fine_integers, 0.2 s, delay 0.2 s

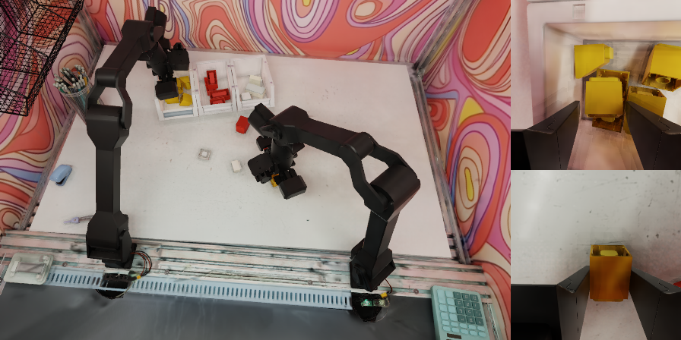R 243 -80 35, -1 0 -100, 89 46 -1, 28. L 544 278 57, 29 -7 -96, -93 -27 -26, 39. Camera -159 -29 811, 47 2 -88, 8 -100 2
24253,-7990,3478,-16311,-26811,109,2757,54406,27774,5695,-23744,18153,-4125,3887

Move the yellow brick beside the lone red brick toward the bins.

24275,-7859,3050,-16283,-26822,57,4383,54412,27774,5719,-23751,18142,-4131,3937
